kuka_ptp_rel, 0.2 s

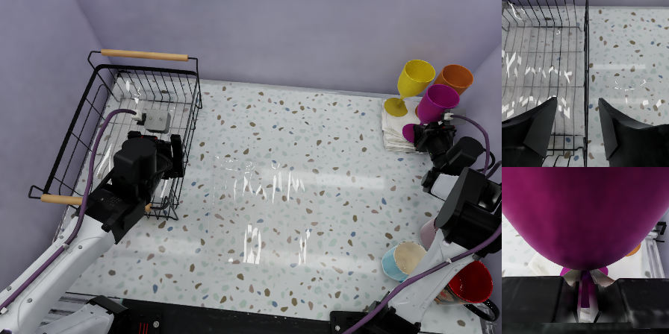R joints -30 131 69 53 -34 -4, 542 -505 63, 99 7 -13, 7 -100 -1, 8. L joints -25 72 54 -10 -18 -9, 369 188 205, 89 -7 -45, -8 -100 -1, 56. Camera 5 -14 867, 44 1 -90, 1 -100 0

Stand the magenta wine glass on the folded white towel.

R: PTP_REL {A1 -0.06, A2 0.12, A3 0.04, A4 0.03, A5 -0.08, A6 0.00}
R: GRIP(0.0)
L: GRIP(56.0)
